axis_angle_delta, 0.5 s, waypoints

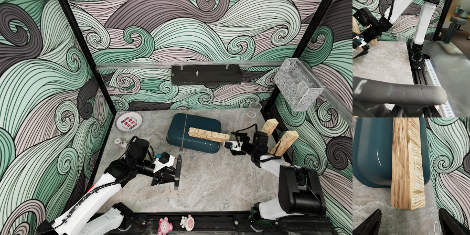R 384 -252 114, 75 46 -48, 61 -18 77, 81. L 116 55 264, -17 -94 -29, -98 14 12, 27. Camera -141 35 897, 67 3 -74, 1 -100 -3

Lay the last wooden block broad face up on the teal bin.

right position: -0.4 1.2 2.2; rotation: 0.33 0.94 0.07 30.3; gripper: 8.1
left position: 0.0 0.0 0.0; rotation: -0.14 -0.96 -0.24 0.5; gripper: 0.0
